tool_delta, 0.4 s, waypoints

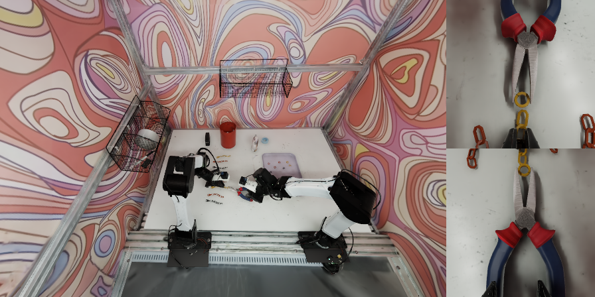R 102 846 370, -54 82 20, 36 1 93, 33. L -37 863 429, 68 71 -18, -26 0 -97, 8. Camera 880, -3 78 63, 100 4 0

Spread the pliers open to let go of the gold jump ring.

R491504512500500498481 L500500500500500500498
